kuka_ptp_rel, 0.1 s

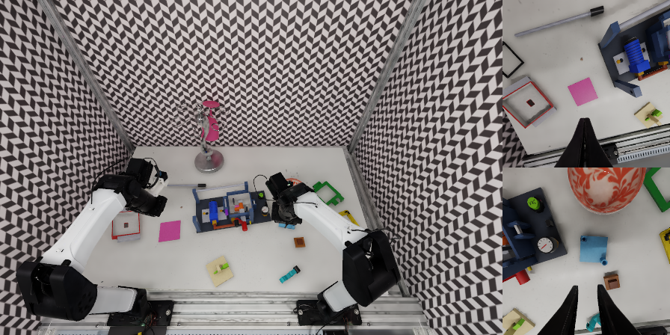R joints 29 88 66 -57 9 36, 283 -180 105, 24 -5 -97, -15 -99 1, 28. L joints -7 80 73 -68 2 7, 286 266 167, 24 -6 -97, -25 -97 0, 0. Camera -107 -60 880, 63 0 -77, 0 -100 -1

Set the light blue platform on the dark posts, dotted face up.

R: PTP_REL {A1 -0.82, A2 -0.52, A3 -1.21, A4 1.01, A5 -0.07, A6 -0.13}
